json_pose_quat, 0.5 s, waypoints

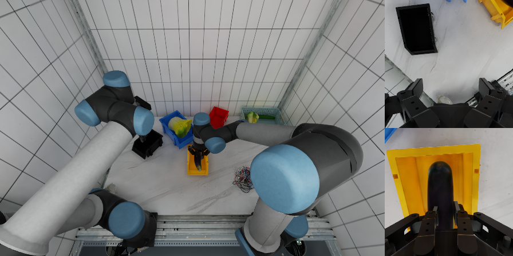R 348 21 87, -9 1 -100, -6 -100 -1, 21. L 325 314 320, -2 2 -100, -65 -76 0, 85. Camera -133 56 898, 65 0 -76, 0 -100 -1
{"right": {"position": [0.348, 0.021, 0.087], "rotation": [0.004, -0.999, 0.027, 0.045], "gripper": 0.021}, "left": {"position": [0.325, 0.314, 0.320], "rotation": [0.006, -0.938, 0.346, 0.013], "gripper": 0.085}}

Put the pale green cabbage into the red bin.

{"right": {"position": [0.348, 0.021, 0.084], "rotation": [0.002, -0.998, 0.027, 0.047], "gripper": 0.050}}
